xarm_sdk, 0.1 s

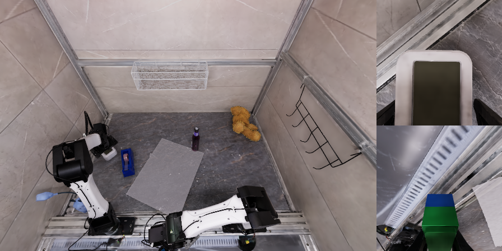R -27 -46 87, 11 -16 -98, 80 60 -1, 30. L 412 469 32, 29 34 -90, 77 -64 1, 94. Camera -105 -39 866, 64 -2 -76, -2 -100 1
right.set_servo_cartesian([-27.3, -46.0, 87.0, -179.6, 10.9, 127.0])
right.set_gripper_position(270)
left.set_servo_cartesian([412.4, 469.2, 31.7, 179.7, -26.3, 50.7])
left.set_gripper_position(839)

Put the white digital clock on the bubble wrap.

right.set_servo_cartesian([-27.5, -46.0, 87.0, -179.5, 10.9, 127.0])
right.set_gripper_position(0)
left.set_servo_cartesian([409.0, 468.5, 19.4, 180.4, -25.5, 50.4])
left.set_gripper_position(850)
